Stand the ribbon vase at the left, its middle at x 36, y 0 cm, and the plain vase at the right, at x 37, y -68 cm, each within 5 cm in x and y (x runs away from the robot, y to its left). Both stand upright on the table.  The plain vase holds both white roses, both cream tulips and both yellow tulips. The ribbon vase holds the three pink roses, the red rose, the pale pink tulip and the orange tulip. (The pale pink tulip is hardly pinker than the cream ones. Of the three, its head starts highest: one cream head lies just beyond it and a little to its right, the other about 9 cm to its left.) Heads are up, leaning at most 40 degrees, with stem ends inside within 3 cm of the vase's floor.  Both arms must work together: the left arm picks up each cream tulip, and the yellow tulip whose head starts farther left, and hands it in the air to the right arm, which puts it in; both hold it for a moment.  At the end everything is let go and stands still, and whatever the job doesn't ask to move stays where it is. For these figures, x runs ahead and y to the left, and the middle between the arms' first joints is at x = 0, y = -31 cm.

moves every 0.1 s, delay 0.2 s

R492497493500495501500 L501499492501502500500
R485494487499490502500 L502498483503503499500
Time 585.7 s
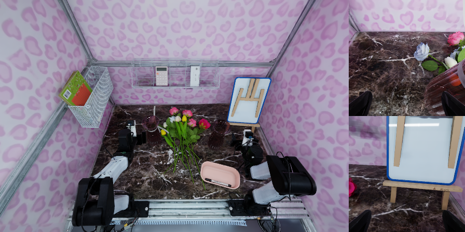C551 R596688372508513599599491493093 L437686375499546589600500501093

R468488475498481503500 L509495477507507499500
R453485468498473504500 L514488478511511498500
R441491465495468505500 L524481484517516497500
R434501466491465505500 L532476488521520497500
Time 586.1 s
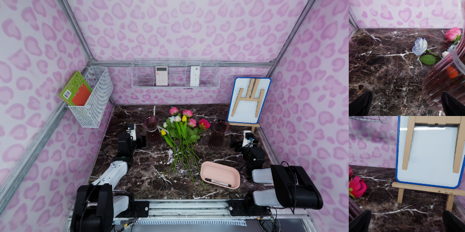C551 R590681366495508600600492505093 L439688368504545589600498497093

R438513472488469504500 L538474492524522497500
R448518477487474504500 L541470495525522497500
R468520486488484503500 L536468499524519497500
R483516491491491502500 L530469501521516498500
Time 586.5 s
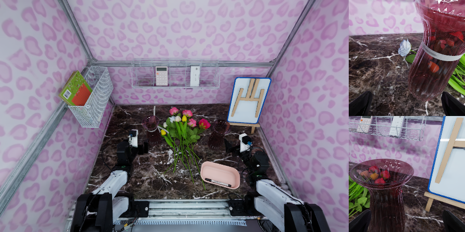C551 R572676358465508593593494536093 L447687363521532593598496480093

R492509495494496502500 L519473501517510499500
R495505497496498502500 L512477501513507500500
R495503497497498502500 L507483500509504500500
R496502498498498502500 L505488500506503500500
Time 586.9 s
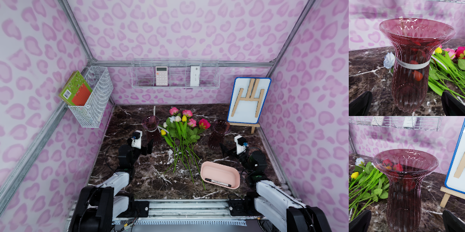C551 R569680356459514590591498541093 L453683364531519593595497469093

R497500498 L504491500505503500500
R498500499 L504493500504502500500
L503494500503502501500
L502497500
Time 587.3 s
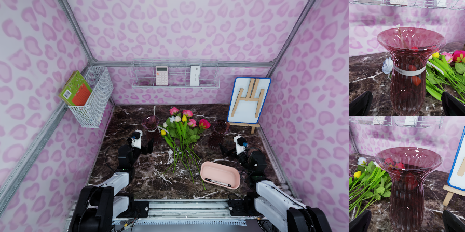C551 R568680355458515590590500543093 L454680364533515593594498467093

hold
hold
hold
hold
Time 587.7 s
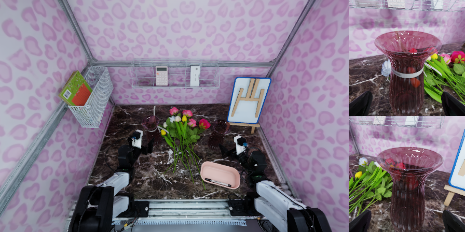C551 R568680355457515589590500543093 L455680364534514593594499466093

hold
R497500510 L503500509
R494501520 L507501519
R491497528 L510500527
R491488533505502500500 L508493532503498499500
R492478533509503500500 L506487533505497499500
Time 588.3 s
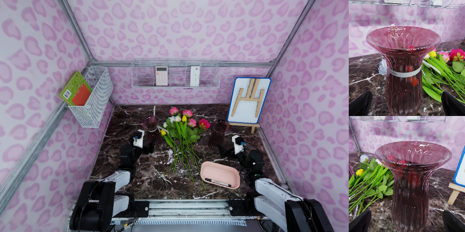C551 R565686358455522587589503545093 L458683367537518591593498463093

R493476533510504501500 L505487532505497499500
R495481531508504501500 L505488530504497499500
R495485528506504501500 L504490527503497499500
R499486520506504500500 L501493519502497499500
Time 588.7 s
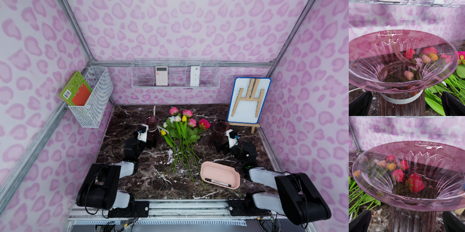C551 R561684367454519587589502546093 L461682376537516592593500463093

R502487513505504500500 L498494512501497499500
R504489507505504500500 L497495507501497499500
R504490506504503500500 L497495506501497499500
R504490506504503500500 L497496506501497499500
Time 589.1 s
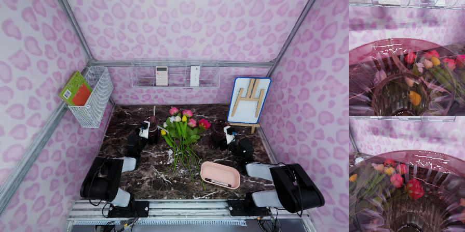C551 R560683371455518588589501545093 L462681379536515592593500463093

R503491506504502500500 L497496506
R503492505503502500500 L498496505
R502494504 L499498503
R502498502
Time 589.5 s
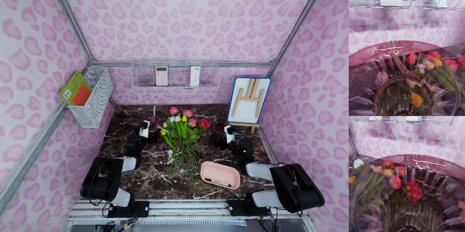C551 R560681372456516589590500544093 L461681380535514593594500465093

R502499501500501500492 L500500500499500499492
R501499500500500500492 L500499500500500499492
R501500500500500500486 L500500500500500500486
R501501500500500500490 L500501500500500500491
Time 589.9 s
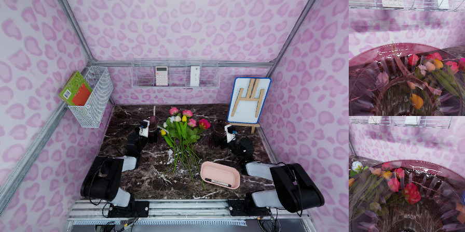C551 R560681372457515589590500543086 L461680380534514593594500466086

R500500500500500500484 L500500500500501500484
R500499499500500500484 L500499500500501500484
R500500499500500500484 L500499500500501500484
R499501499500499500484 L500500500500500500484
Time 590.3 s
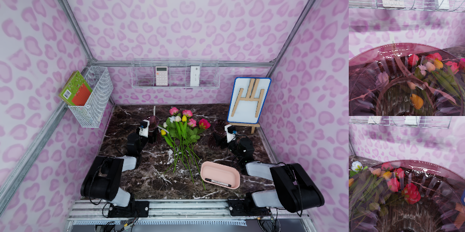C551 R560681372458515589590500543069 L461680381534514593594499466071

R499500499500499500492 L500500500500500500492
R499500499500499500492 L500499500500500500492
R501492499500499500492 L499492499500500500492
R502484499 L498485499
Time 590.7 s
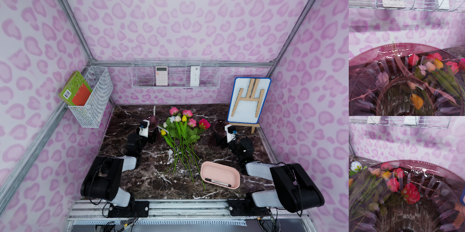C551 R560681372458515589590500543069 L461680381534514593594499466071

R509481499 L493481496
R516478499 L489477492
R532476501503499501490 L477475486
R542475501505498501490 L467473481505501500490
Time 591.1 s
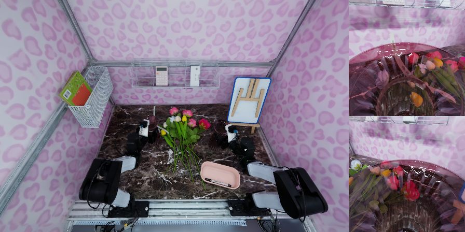C551 R563680372459519589591502542069 L460680379534518592594498466071

R549474501507497500490 L462475477507502500490
R548474499508495499490 L464477474509503500490
R542476498509492498490 L472479475510506501490
R537478499510490498490 L476481476511507502490
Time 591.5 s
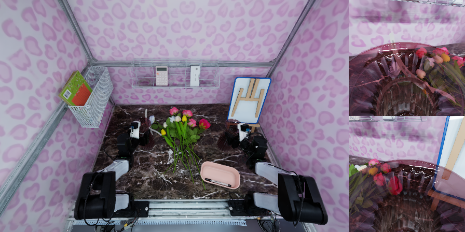C551 R583680372465522591594506535069 L445680374529522593596494472071

R534479500510489497490 L487485481511508503490
R533480500511489497490 L495488486510508504490
R525484499510490496490 L504492491510507504490
R516487499510490495490 L505496494509506503490
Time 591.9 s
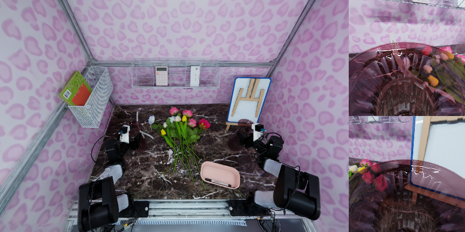C551 R599680372464521591593508535069 L437680368530520593595493471071

R503491499509491495490 L505499496508505503490
R497495499508492496490 L504502497506504503490
R496499500507494496490 L503501496505502502490
R496502499506495497490 L502501495503502502490
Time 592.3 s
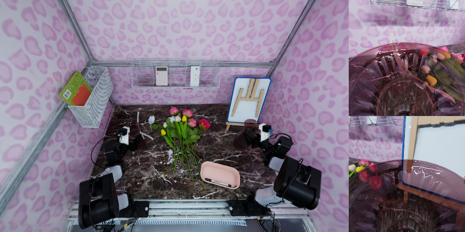C551 R604680373461517590592506539069 L438680368533516593594496467071

R497502498504496498490 L502501495
R497501497503497498490 L501501495
R496501496 L502501495
R497501496 L502501495
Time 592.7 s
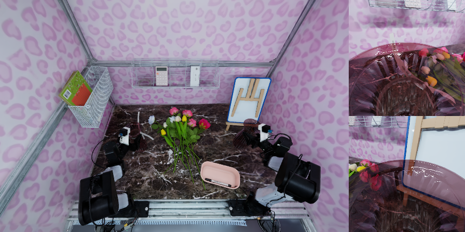C551 R604680374459514590591502541069 L438680368534515593594497466071

R497501496 L501501496
R497501496 L500501497
R497501496
R498501497
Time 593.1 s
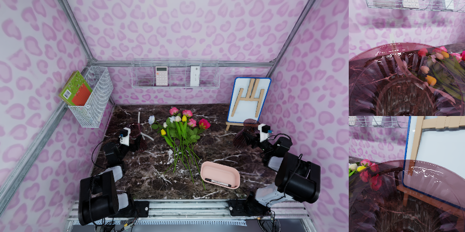C551 R604681373458514590591501542069 L438680367535514593594499465071

R498501498
hold
hold
hold
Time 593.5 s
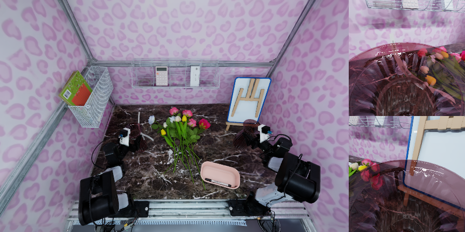C551 R603681373458513590590500543069 L438680367535514593594499465071

R499500500499500501525 L500500500500499500523
R499500500499500501525 L500499500500499500523
R500500500499500501518 L500500500500499500516
R501502500
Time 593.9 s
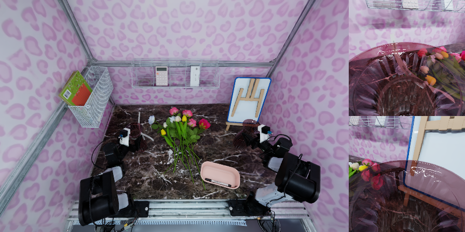C551 R603680372457513589590499544092 L438680367535513593594499465092

L500502501
R501501500 L500501502
L500501501
R501502500 L500502501
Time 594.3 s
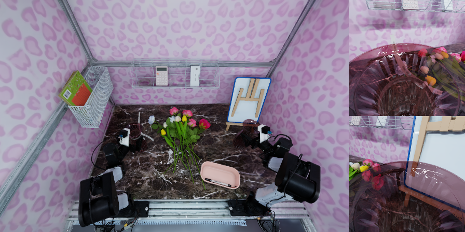C551 R603680372457513589590499544092 L438680367534513593594499466092

R506500491 L496501491
R510499481 L493500481
R515497467 L489497466
R513497457 L487496456
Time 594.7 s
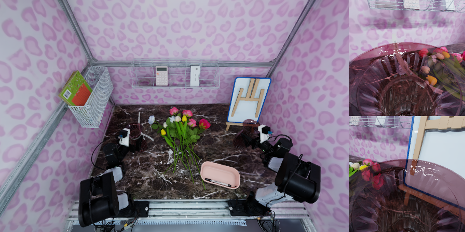C551 R605680371459513590591501542092 L437680365532513594595499467092

R503498459498495499481 L496500458495506500480
R492500464496492498481 L507506463491509500480
R473502470491488496466 L526510471484513501467
R460503472487486494477 L535510475479514503477
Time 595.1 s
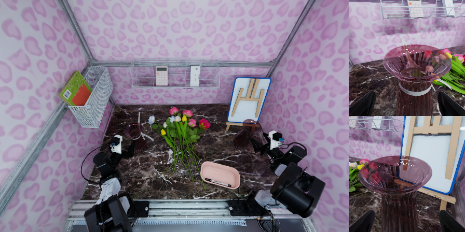C551 R611677359461514591592499539074 L431674353530510595595505470073

R444499477482483491466 L548503482475516506467
R430501480478481489478 L557502486471517509478
R421504485473480488486 L560505491467516511487
R423506488471482486500 L555507495466513514500
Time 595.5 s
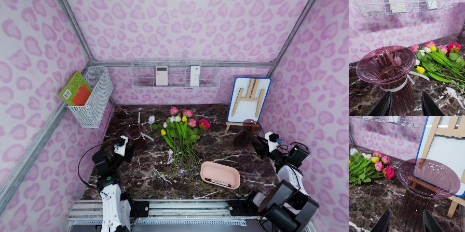C551 R597671354449527582584493554030 L445669348544524587588508453030

R431505494472485485500 L549507500467511516500
R439503499474488484500 L544504503470510517500
R457504503478493486500 L532503503476507515500
R471505505481497488500 L523502501481505513500
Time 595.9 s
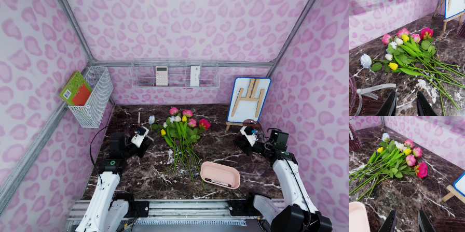C551 R570668352436550559565495575028 L467666350555552565575502434029

R489507502487502492500 L509503496488501509500
R498507500491503495500 L501503495492500505500
R501505498495503497500 L497504494494499503500
R500502499497501498500 L498502495496500501500
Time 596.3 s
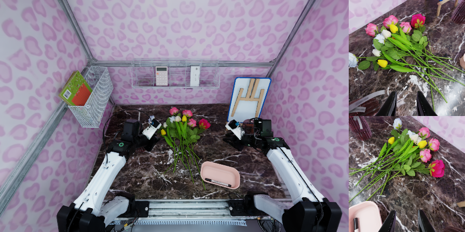C551 R562669353440563548562500578028 L473666352552565555572501431029

L500499496497500501500
R498499500 L500498497
R498499501 L500498498
hold
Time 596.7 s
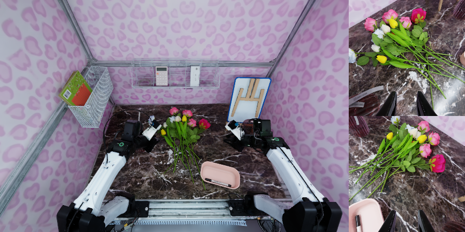C551 R563669353441565548563501577028 L472667351551567554572500431029

hold
hold
hold
hold
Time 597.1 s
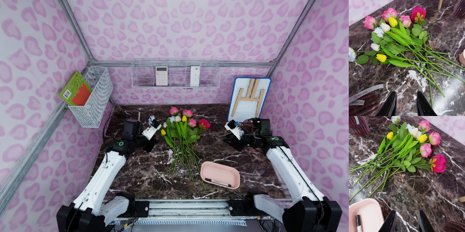C551 R563669353441566547563501578028 L472667351551568553572499431029

hold
L505502507498497499500
L509506514495494500500
L517513527489487500500
L521517537486481500500
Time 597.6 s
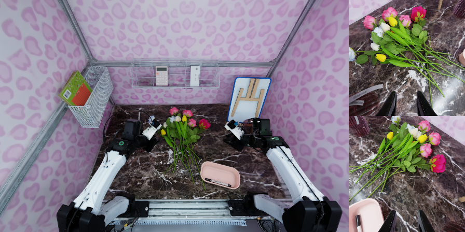C551 R563669353441566547563501578028 L474668352550570551573498432029

L523520546484475500500
L523521550483471500500
L522521551482469499500
L522522549480469499500
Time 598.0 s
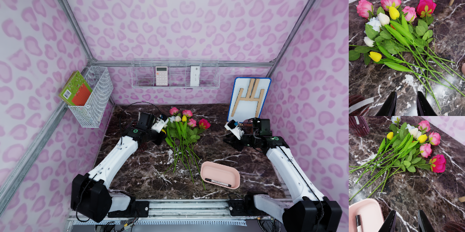C551 R563669353441566547563501578028 L483675364541579545583488445029

L520525545478469500500
L521528541476470501500
L519530535475471502500
L517531530474472502500
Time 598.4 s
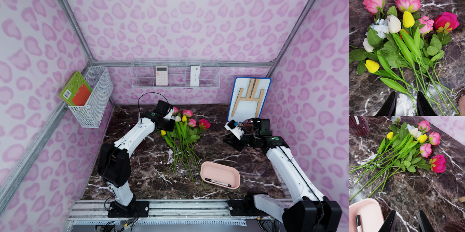C551 R563669353441566547563501578028 L493680383532586539594478472029

L510528519477477503500
L505525509479481503500
L497520494484487504500
L494514488488492504500
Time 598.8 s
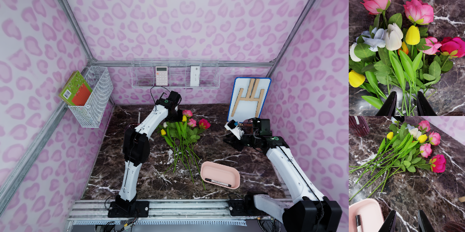C551 R563669353441566547563501578028 L501687396526592529596474497029

L492512485491495504500
L495509490494497503500
L496508494496498503500
L497507495497498503500
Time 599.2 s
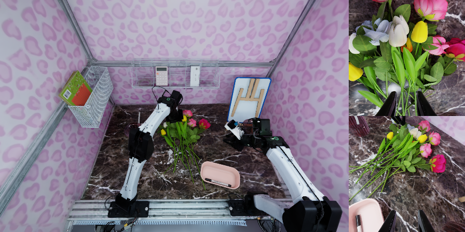C551 R563669353441566547563501578028 L500688395523594524597475505029

L498507496498499502500
L498506498
L498506499
L498506499
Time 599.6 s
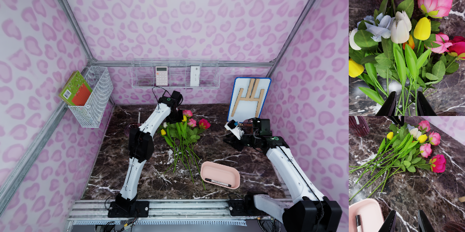C551 R563669353441566547563501578028 L500689394522595523597476506029

L498505499
L499503500
hold
L501498502
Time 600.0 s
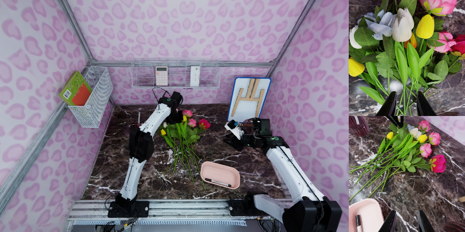C551 R563669353441566547563501578028 L499690393521596521597477507029

L501498502
L500498502
L500498502
hold
hold
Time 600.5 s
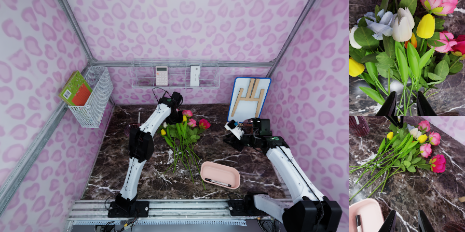C551 R563669353441566547563501578028 L499690393521595521597477507029

hold
L502510503500499500500
L503521504500498500500
L505535506499497500493
L505544508498496501493
L508541510499497501500
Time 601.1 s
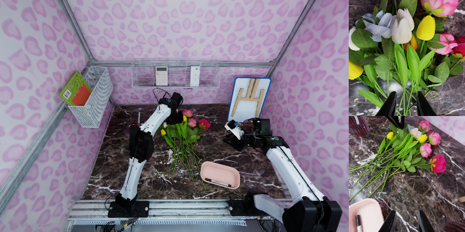C551 R563669353441566547563501578028 L499695394521596521597477508026

L508538510498497501500
L508532507498498501500
L507527505498499501500
L506518506
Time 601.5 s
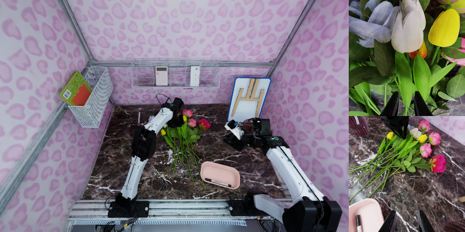C551 R563669353441566547563501578028 L501708396519597518597479511022

L506511506500500500500
L506504506
L505501504
L503499502
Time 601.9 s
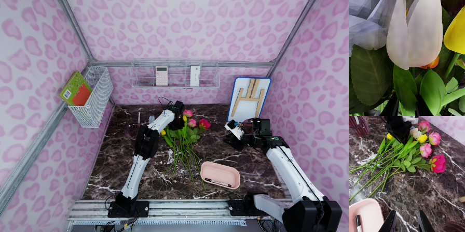C551 R563669353441566547563501578028 L502713397518597517597480511022

L502499501
L502499501
L501501499
L501502498499499501493
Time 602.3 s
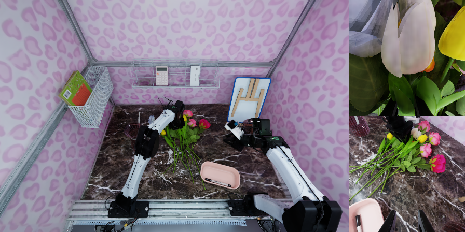C551 R563669353441566547563501578028 L502713398518597518597479511022

L501502499499499501493
L501502498499500501481
L500502497499500501485
L499492497
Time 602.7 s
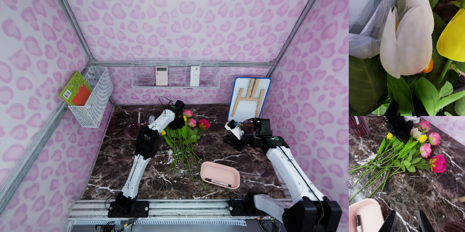C551 R563669353441566547563501578028 L503713398518597518597479512004

L498483497500500501500
L498473498501500501500
L498466498502500501500
L496469494
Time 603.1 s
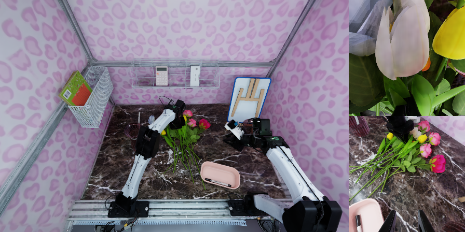C551 R563669353441566547563501578028 L503710398518597518597480511003

L493474490502500500498
L487481483
L484479481
L490474492506500498498
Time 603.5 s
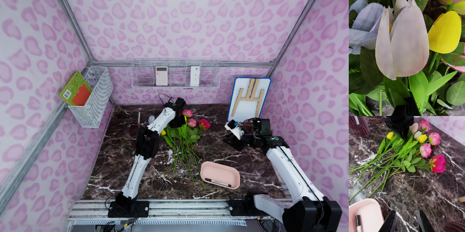C551 R563669353441566547563501578028 L501708395515598516598483512003

L497473503508500497498
L501478508507500497498
L500483505505500498498
L499484504505500498498
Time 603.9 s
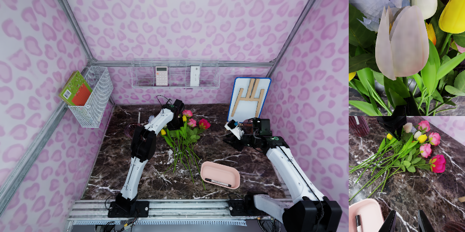C551 R563669353441566547563501578028 L499705392515597517598483512003

L499484504505500498498
L499484503504500498498
L500487502503500498498
L500493502
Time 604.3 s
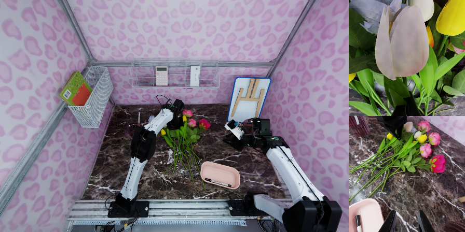C551 R563669353441566547563501578028 L499703392516597519598481511003

hold
L499503500
L499503499
L499503499
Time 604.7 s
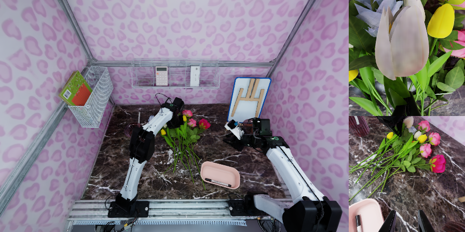C551 R563669353441566547563501578028 L499701393517596521597480511003

L499503499
L499502500
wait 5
L495491499502500501498
L489480498504499502498
L478458497508498503498
L469436498513497504498
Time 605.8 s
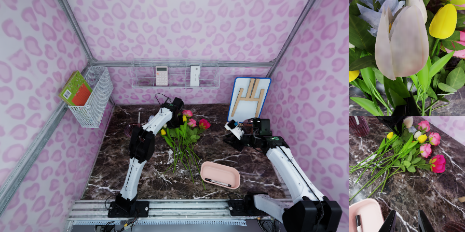C551 R563669353441566547563501578028 L499701392517596520597481511003

L461421498517496505498
L457418496517496506498
L456423493516496507498
L455430492515495508498
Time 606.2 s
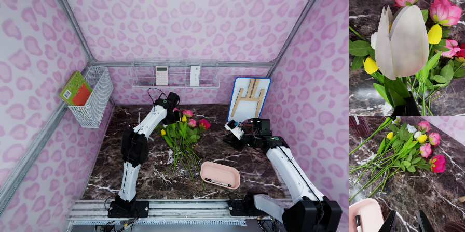C551 R563669353441566547563501578028 L490679392515592536597480512003

L455430493516495509498
L454425495518495509498
L453420495520495509498
L451420494521495509498
